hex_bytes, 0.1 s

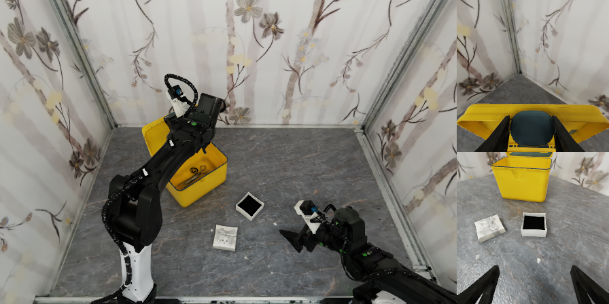R 207 775 367, -69 44 58, 64 1 77, 88. L -167 591 645, -61 35 72, 76 0 65, 50. Camera 879, 1 77 64, 100 -1 0

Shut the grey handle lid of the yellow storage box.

8008008008008008001217D48027A17F887B803800
